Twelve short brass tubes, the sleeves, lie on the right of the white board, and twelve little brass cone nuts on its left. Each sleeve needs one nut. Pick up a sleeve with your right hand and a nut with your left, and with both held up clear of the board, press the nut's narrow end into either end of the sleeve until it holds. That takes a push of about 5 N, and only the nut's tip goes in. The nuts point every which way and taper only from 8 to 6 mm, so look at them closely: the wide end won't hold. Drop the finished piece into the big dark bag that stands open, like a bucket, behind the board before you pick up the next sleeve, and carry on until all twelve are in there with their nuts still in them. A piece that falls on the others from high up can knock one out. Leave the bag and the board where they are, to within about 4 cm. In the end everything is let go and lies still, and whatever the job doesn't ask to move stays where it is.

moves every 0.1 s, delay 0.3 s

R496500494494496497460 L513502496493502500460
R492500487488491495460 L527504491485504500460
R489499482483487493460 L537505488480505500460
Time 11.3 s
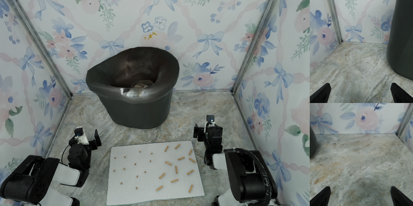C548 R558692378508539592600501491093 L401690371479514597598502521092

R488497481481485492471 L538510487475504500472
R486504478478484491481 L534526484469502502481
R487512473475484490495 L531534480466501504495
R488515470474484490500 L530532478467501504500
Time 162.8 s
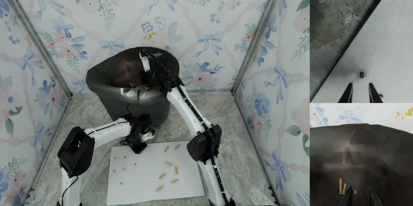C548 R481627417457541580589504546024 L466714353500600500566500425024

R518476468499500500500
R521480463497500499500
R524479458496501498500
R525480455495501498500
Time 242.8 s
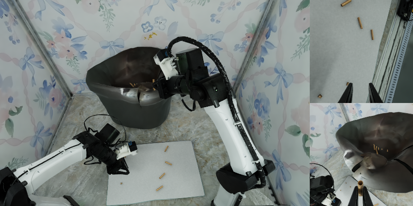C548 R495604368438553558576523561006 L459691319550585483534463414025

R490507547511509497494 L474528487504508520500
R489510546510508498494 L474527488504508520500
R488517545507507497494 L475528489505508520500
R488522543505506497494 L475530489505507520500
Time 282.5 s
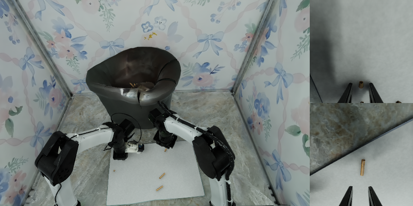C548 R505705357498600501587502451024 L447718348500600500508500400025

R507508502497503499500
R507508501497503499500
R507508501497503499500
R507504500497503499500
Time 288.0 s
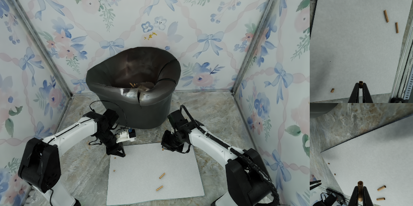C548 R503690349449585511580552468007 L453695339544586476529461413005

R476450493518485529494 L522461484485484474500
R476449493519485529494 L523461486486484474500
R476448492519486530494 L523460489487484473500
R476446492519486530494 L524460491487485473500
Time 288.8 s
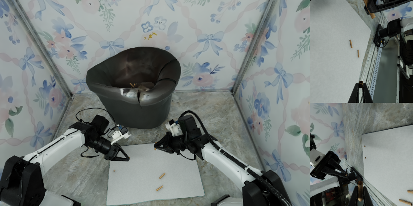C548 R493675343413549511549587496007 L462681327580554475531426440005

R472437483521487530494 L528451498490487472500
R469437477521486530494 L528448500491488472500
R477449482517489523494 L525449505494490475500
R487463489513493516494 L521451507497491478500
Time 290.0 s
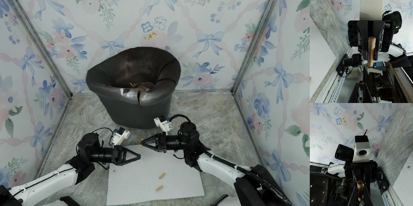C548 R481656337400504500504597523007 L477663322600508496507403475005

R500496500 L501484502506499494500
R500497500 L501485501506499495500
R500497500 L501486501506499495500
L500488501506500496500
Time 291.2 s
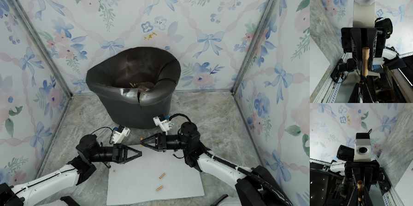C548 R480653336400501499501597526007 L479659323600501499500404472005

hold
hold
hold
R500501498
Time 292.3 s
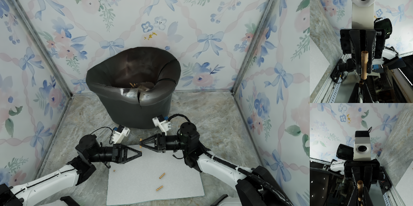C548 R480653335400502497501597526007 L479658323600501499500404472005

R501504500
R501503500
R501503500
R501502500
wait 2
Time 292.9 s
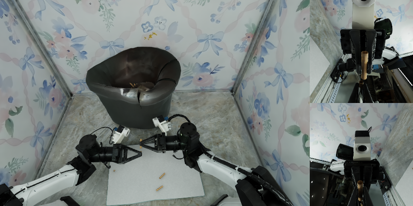C548 R480654335400502498501597526007 L479658323600501499500404472005

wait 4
R500501497
R500503495
R500502495
R499501497
hold
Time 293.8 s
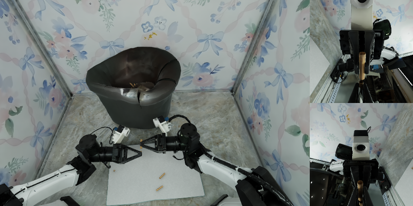C548 R480654335400502498501597526007 L479658323600501499500404472005

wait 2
R498506486498493498494 L498494514502493498500
R497511473496486497494 L497489526504487497500
R498514462493481496494 L494483536506481495500
R498518451491475495494 L492478546508475494500
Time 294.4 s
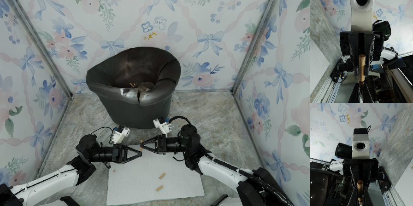C548 R480655334400502499501597526007 L479658323600501499500404472005

R499518454491476495494 L492478544507477494500
R499518455491476495494 L492479543507477494500
R499517455491476495494 L492479543507477494500
R498514464492482496494 L494484534506483496500
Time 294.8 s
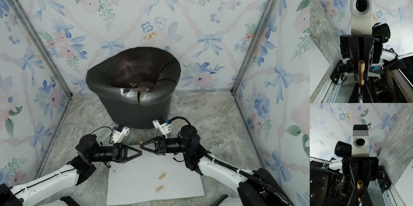C548 R480655333400502497501596527007 L479658323600500500500404472005

R498512472494486497494 L496487527504487497500
R498510478495490497494 L498490522504490497500
R499508483496492498494 L498492517503493498500
R499507487496494498494 L499494513502494498500
R499506490496495498494 L499496511502496499500
R499506492497496499494 L499498508501497499500
R499505495497497499494 L499499506501499500500
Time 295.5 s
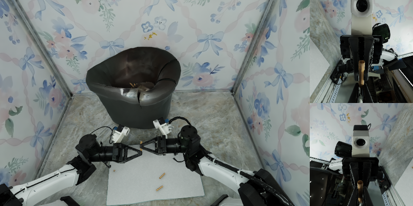C548 R480654333400502498501596527007 L479658323600500500500404472005

R499504498498499499494 L500500503500500500500
R499503501498500499494 L500502501500501500500
R500502502 L500502499500502500500
R500502501 L500502500
R500502501 L500502500
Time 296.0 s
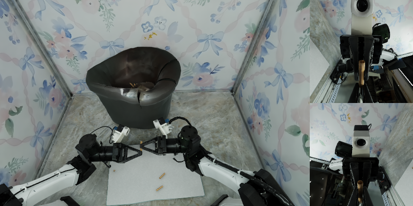C548 R480654333400501499501596528007 L479657323600500499500404472005

R500502501 L500502500
R500502501 L500502500
R500502501 L500502500
R500502501 L500502500
R500502501 L500502500
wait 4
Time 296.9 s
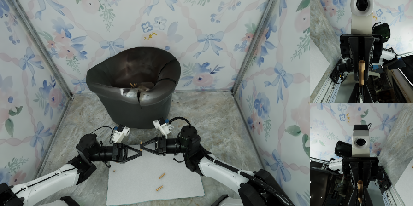C548 R480655333400502498501596527007 L479658323600501498500404472006

hold
hold
hold
hold
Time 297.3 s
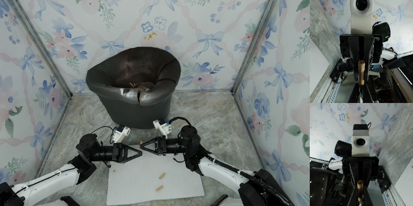C548 R480655333400502498502596527007 L479658323600500498500404472006

hold
hold
L500501501499499500520
L500501501499499500520
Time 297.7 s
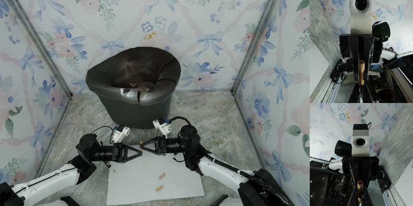C548 R480655333400502498501596526007 L479658323600500498500404471006

L500501500499500501512
L500502500
L500502500
L500502500
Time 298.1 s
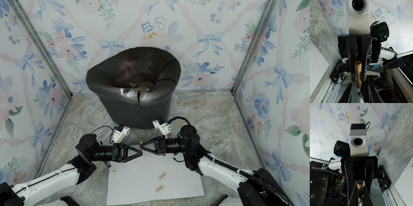C548 R480655333400503497502597526007 L479657323600500498499404471024

R512490503505503495494 L488506501500500507500
R523482507510505490494 L475510502501500513500
R524480506511505490494 L474508500501501513500
R522479508514505487494 L476516496501504517500
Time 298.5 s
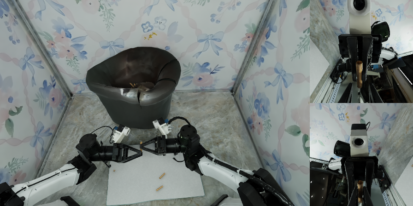C548 R480655333400503498502597525007 L479658323600501498500404472025

R518488511511505482494 L478529492499506523500
R515487518512506478494 L477538494498505527500
R516482521514508477494 L477543492498505529500
R511498513508505481494 L483539489496505522500
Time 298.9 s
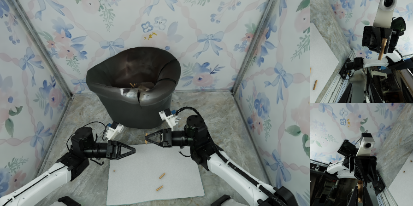C548 R486644337401510506511592538007 L472659327599514501513406468025

R510504515506506480494 L484540489497504523500
R509503519506507479494 L485538492498503524500
R507499517506506483494 L488527496500502519500
R508490518510506483494 L487528497500502521500
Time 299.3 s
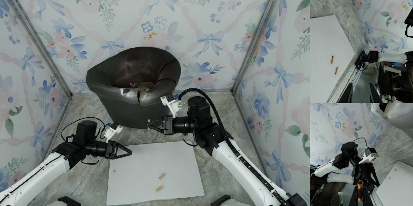C548 R490631342404523515528581551007 L467667327593537498534412467025

R508490519511507481494 L486531496501503523500
R506492518509506484494 L488525496500503519500
R505491520510506483494 L485527497500503520500
R504492521510507481494 L482529497500502522500
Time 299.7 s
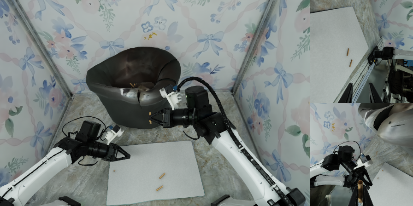C548 R491626348410536525543571555007 L463676327584555498551421467025

R502493519508505484494 L486523497500502519500
R503492522510506484494 L483525498500502520500
R504493525510508483494 L480526499500502522500
R501494523509506485494 L482523499500502519500
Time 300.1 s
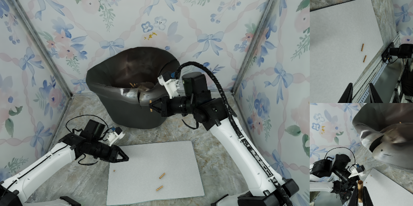C548 R491617356418544536556557560007 L459683328572570498565432465025

R500495528510507485494 L480524498500502520500
R501497532511508485494 L477524498500502521500
R500497531510508486494 L479522498500502520500
R498500535511508488494 L478522499500502520500
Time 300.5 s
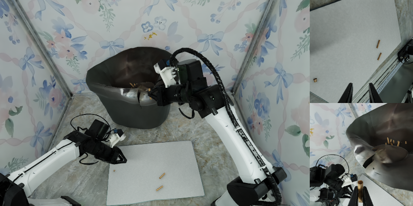C548 R491610363426548547566543561007 L455690329557582498576446463025

R497503538511509489494 L476522499500502520500
R495502541512509490494 L476522499500502520500
R492504545513508491494 L476524498499502521500
R489505547513508493494 L477525498499502521500
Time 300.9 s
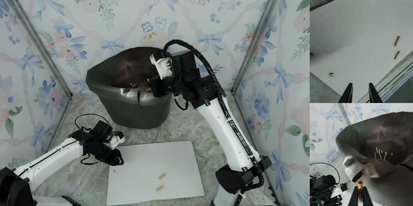C548 R490607373435549558575529560007 L449696330542591499584461461025

R489506546513508495494 L477526497499502521500
R486508546512507496494 L479528496499501521500
R485510544512506497494 L481531495500501521500
R484511543511505497494 L482534495499501521500
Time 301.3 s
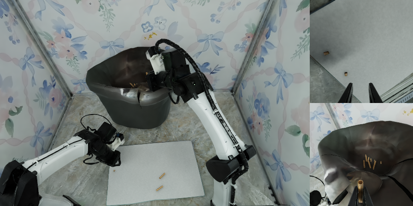C548 R488610385444549567581517556007 L444703332525597500589478460025

R483515541509504497494 L485526494499499516500
R482518539507503498494 L488515495499498511500
R482519535506502498494 L490507494499498506500
R487513525505501498494 L491505493498498504500
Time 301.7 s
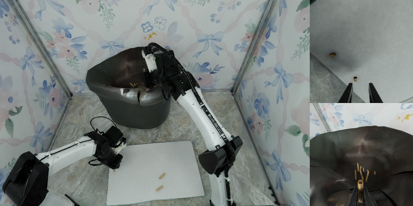C548 R484615398450545574585509552007 L441711332507600501590494456025

R488510520504501499494 L492505492498498504500
R490507517504501499494 L492505491497498504500
R490507516504501500494 L493504492497498503500
R490511514 L496502493498499502500
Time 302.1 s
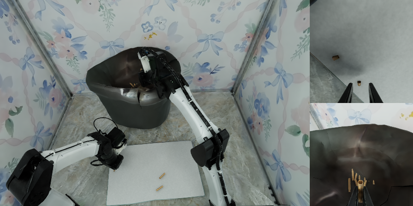C548 R480623408453545576586506550007 L440712333503600502590498456025

R490512512501500499494 L497502494
R491512511 L498501496
R491511510 L499500498
R493513508
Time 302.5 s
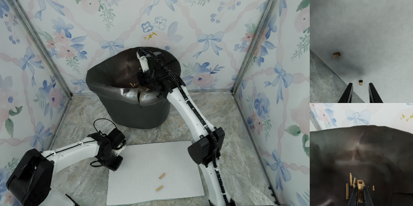C548 R478624411454544577587505549007 L438713332501600501591500458025

R493512508
R493511508
R494509507
R494506506
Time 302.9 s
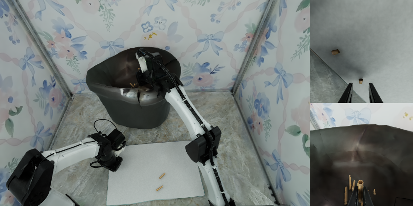C548 R477627414454544577587505549007 L438714331500600500591500458025

R495504505
R495503504
R496504503
R496505503
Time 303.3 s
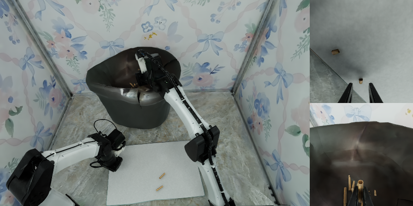C548 R476628415454544577587505549007 L438714331500600500591500458025

R496505503
R496506502
R497506501
R498503500
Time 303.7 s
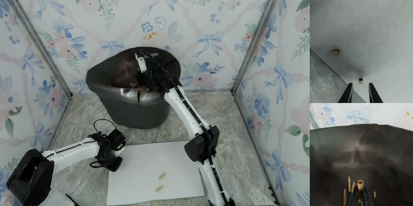C548 R476628415454543577587505549007 L438714331500600500591500458025

hold
hold
hold
R501501500499500499519
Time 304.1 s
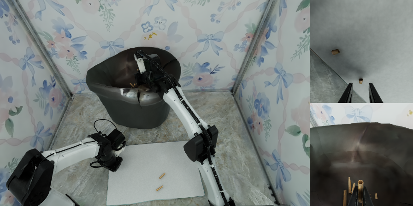C548 R475629415454543577587504550007 L438714331500600500591500458025

R501500500499500499519
R501500499500500499515
R501501498
R501501498
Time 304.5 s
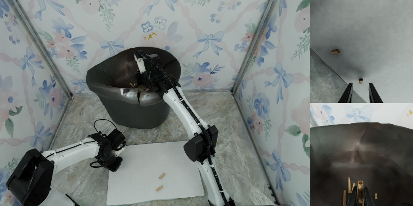C548 R475629416454543578587504549017 L438714331500600500591500458025

R502491497
R505475491504500503500
R508461486506500504500
R511449481508500505500
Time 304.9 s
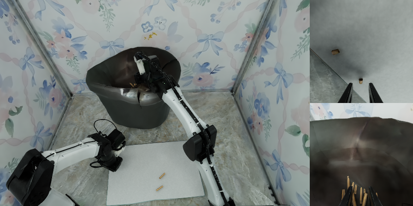C548 R475632416455545577587503549024 L438714331500600500591500458025

R510452483508500505500
R513456477506500504500
R515463472503500502500
R517468469
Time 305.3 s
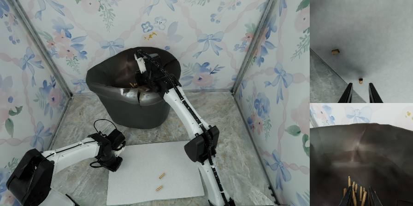C548 R476626414454542578587503549024 L438714331500600500591500458025

R518471463500499500500
R519477457498499499500
R518482457496499498500
R517487456495498497500
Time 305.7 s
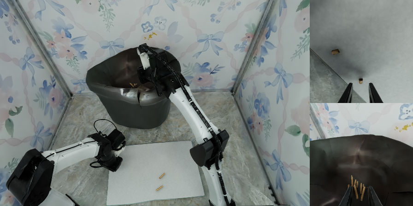C548 R480615406453538579587503550024 L438714331500600500591500458025

R517493456494498497500
R517500456492498496500
R516503454491498496500
R515504453491499496500
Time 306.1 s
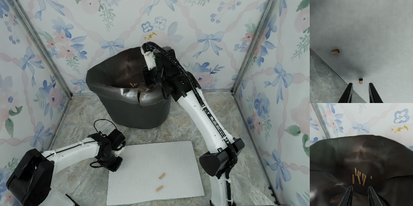C548 R485608394452540578586503551024 L438714331500600500591500458025

R515508454490500496500
R516514456489503497500
R516520458487506498500
R516525460486507498500
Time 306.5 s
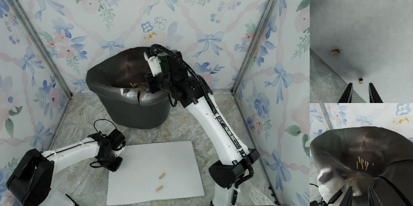C548 R489607380452548574585503553024 L438714331500600500591500458025

R515528463486510499500
R516532465485513500500
R515533468486514501500
R515534470486516502500
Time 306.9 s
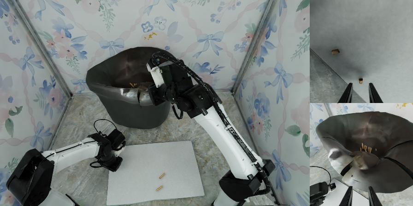C548 R493611367456557570586505550024 L438714331500600500591500458025

R515535472486518502500
R514531476487517502500
R514533477487519502500
R514536477487520503500
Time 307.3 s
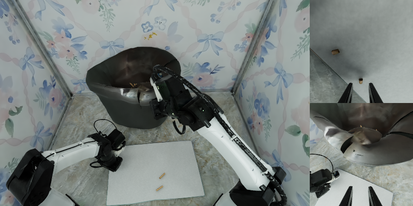C548 R495621357463566565591511540024 L438714331500600500591500458025

R513532479488518502500
R514533479488519502500
R514534479488520503500
R513532481489518502500
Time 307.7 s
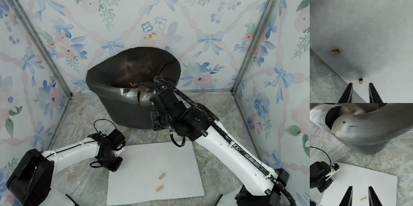C548 R497632350472574561595516526024 L438714331500600500591500458025

R513534480488519502500
R512535480488520502500
R512532481489518501500
R512534480488518501500
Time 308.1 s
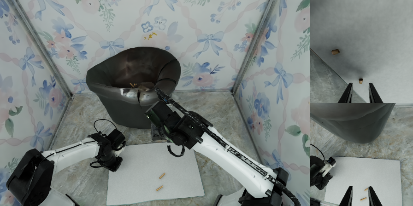C548 R498642344479581555598519509024 L438714331500600500591500458025

R512535480488520502500
R512533482489517501500
R510535481488518501500
R509537480487519502500
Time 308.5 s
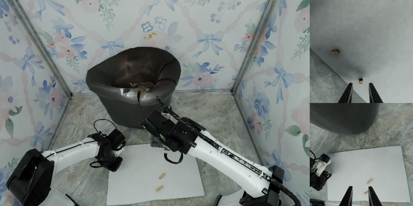C548 R500652339485586548597521493024 L438714331500600500591500458025

R507533481488516501500
R505537481486517501500 L500503500
R503540481485518501500 L500508500
R503538484487516500500 L500508500
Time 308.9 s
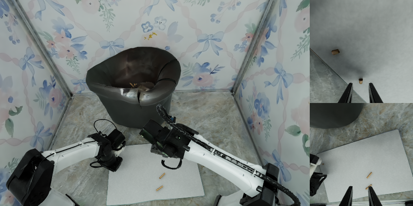C548 R501662334491591540595520475024 L438714331500600500591500458025

R501543484485517500500 L499512498
R499544485485518501500 L498515497
R500537487487515500500 L497515496497500502500
R500540487486517500500 L497513496497500502500
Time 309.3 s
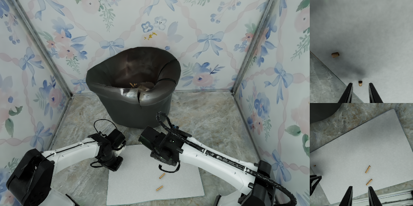C548 R502672330495595531590518460024 L439714332501600502591500458025

R499542488485519501500 L497510496497500502500
R501537489487516500500 L497508496
R501541488485517499500 L496508495497500502500
R502540490486517500500 L496508495497500502500
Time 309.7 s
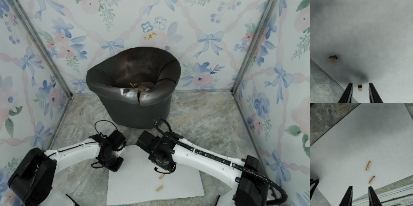C548 R500682327495598521583515446024 L439716332502600502591500458025

R503539490486516499500 L497507495
R505537491488514499500 L498504497
R505531493491511499500 L499502499
R507527494492509499500
